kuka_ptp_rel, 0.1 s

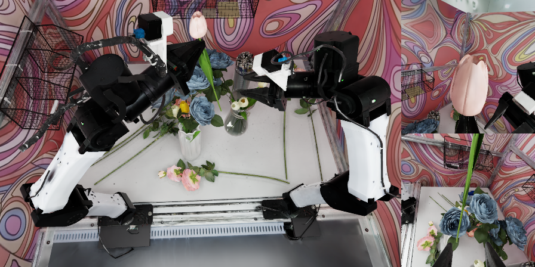R joints 26 81 128 -77 -40 -36, 203 -90 500, 32 87 -38, 94 -25 24, 35. L joints -56 76 113 -28 -5 -8, 215 23 613, 63 -76 16, -77 -61 16, 1. Camera -157 35 964, 46 -2 -89, -4 -100 0

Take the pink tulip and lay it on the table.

R: PTP_REL {A1 -0.85, A2 0.78, A3 1.62, A4 -0.41, A5 -1.44, A6 0.12}
R: GRIP(35.7)
L: PTP_REL {A1 -0.58, A2 -0.25, A3 -2.30, A4 3.00, A5 -0.48, A6 0.01}
L: GRIP(0.0)
